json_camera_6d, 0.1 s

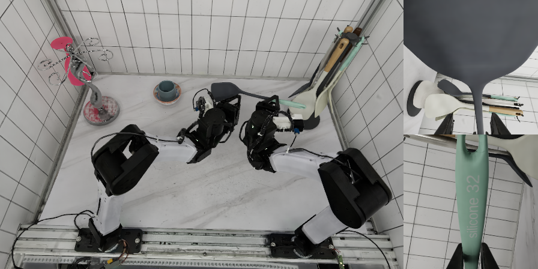R 241 -112 805, 50 -72 47, 13 61 79, 13. L 121 -111 830, 53 -68 50, -4 -61 -79, 34. Camera 850, 2 -54 -84
{"right": {"position": [0.241, -0.112, 0.805], "rotation": [0.856, 0.332, -0.397, 0.130, 0.605, 0.785], "gripper": 0.013}, "left": {"position": [0.121, -0.111, 0.830], "rotation": [-0.848, -0.401, 0.346, -0.035, -0.609, -0.792], "gripper": 0.034}}

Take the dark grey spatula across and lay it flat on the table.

{"right": {"position": [0.229, -0.112, 0.808], "rotation": [0.853, 0.384, -0.354, 0.069, 0.589, 0.805], "gripper": 0.000}, "left": {"position": [0.122, -0.113, 0.828], "rotation": [-0.850, -0.398, 0.345, -0.044, -0.599, -0.799], "gripper": 0.034}}
